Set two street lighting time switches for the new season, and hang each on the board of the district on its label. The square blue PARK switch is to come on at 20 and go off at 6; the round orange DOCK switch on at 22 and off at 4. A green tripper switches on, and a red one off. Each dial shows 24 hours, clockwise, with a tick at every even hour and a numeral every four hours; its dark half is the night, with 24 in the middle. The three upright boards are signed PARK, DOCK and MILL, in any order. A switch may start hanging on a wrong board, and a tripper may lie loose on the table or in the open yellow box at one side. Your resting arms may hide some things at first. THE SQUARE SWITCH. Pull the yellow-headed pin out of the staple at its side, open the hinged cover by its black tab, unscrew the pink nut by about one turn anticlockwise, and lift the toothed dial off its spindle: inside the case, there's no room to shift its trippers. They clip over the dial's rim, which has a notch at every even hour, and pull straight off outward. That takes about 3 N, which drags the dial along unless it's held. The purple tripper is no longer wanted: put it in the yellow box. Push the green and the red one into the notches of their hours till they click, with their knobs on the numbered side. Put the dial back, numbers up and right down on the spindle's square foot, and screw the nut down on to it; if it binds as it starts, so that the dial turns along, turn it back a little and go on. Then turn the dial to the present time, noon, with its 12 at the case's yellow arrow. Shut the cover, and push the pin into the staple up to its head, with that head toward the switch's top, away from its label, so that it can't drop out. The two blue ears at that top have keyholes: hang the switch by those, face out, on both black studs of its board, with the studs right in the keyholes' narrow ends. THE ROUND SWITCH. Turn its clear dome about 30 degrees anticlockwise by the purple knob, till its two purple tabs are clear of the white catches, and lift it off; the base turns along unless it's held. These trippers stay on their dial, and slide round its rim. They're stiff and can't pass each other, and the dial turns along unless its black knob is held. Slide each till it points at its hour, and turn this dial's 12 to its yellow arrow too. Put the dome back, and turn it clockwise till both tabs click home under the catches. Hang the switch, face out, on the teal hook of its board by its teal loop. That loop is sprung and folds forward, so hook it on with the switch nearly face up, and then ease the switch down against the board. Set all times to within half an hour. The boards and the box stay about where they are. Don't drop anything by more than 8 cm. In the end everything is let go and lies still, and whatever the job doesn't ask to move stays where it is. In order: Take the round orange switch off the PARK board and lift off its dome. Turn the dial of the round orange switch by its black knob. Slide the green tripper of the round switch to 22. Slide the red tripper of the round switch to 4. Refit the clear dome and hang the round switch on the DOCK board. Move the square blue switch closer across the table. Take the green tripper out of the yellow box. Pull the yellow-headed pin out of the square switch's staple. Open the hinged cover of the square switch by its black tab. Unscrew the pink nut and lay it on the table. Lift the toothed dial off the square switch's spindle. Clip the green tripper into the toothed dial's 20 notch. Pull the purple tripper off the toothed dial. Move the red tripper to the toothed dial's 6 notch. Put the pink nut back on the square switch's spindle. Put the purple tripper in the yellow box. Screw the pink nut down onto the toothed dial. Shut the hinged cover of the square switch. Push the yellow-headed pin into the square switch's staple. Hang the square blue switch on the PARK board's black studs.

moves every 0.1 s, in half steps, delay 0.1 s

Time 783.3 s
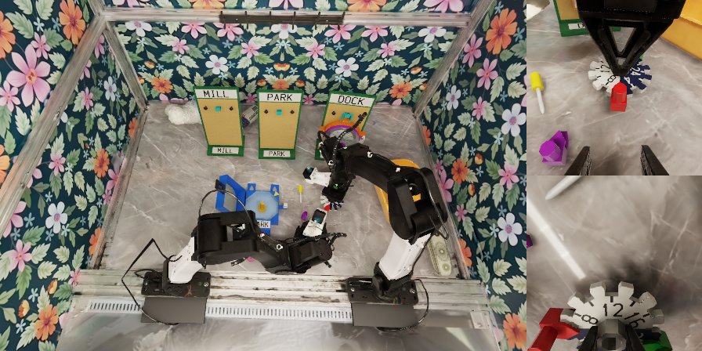C559 R558735368501600499552500586021 L546735346544539581589494454036

R483432489499516499490 L450510486477476504500
R482428481496522499490 L454502485477476504500
R479424478496526499490 L454490485476476500500
R471414481497530500490 L454484482474474498500
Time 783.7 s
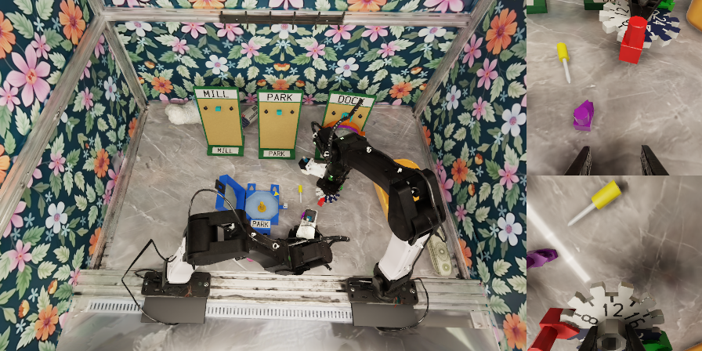C559 R553725369501600500558500581021 L539737344534550579594491466036

R457436482499540499490 L447482475469472496500
R450464475496550499490 L438488470462468497500
R442492474494558497490 L429492465457466499500
R437508480491562497490 L424492462456464500500
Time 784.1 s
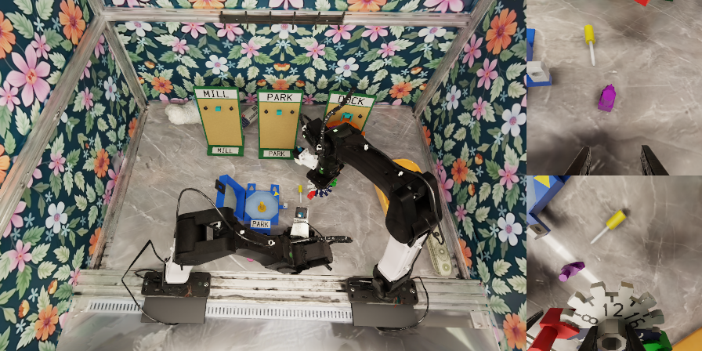C559 R544715368499600502571499571021 L532735341526561575597484480036

R436514487494566497490 L419494461455464502500
R433512490497566500490 L416496461453462503500
R432508491499566499490 L416494461453462503500
R430508493500566500490 L416492461452462502500
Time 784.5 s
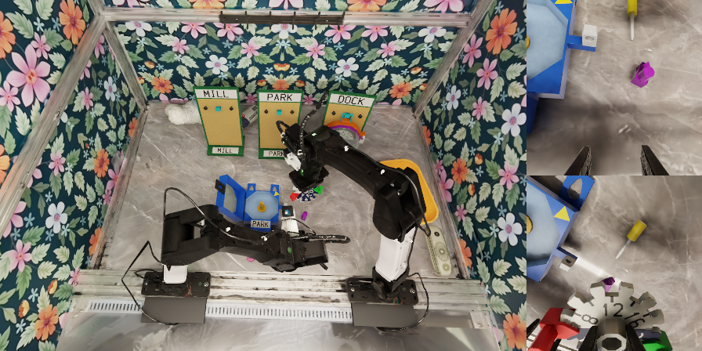C559 R532717365501600499587500549021 L524734336516576563598480500036

R429508494500568500490 L415490462452462502500
R433510493499568499490 L415488465453460503500
R433510493499568499490 L414492464452460505500
R433510493499566499490 L412494460452462505500
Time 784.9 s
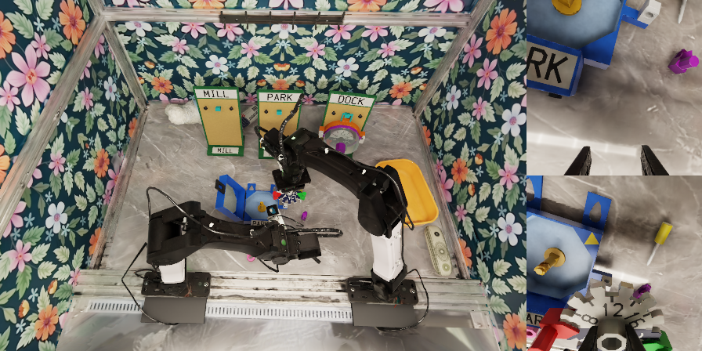C559 R519718365500600500598500522021 L515733331509588547595479521036

R435512491497566497490 L411494458451462506500
R437512491497564497490 L409496457452464508500
R462510494497550497490 L424500465464472510500
R470512491497544497490 L428502466466476510500
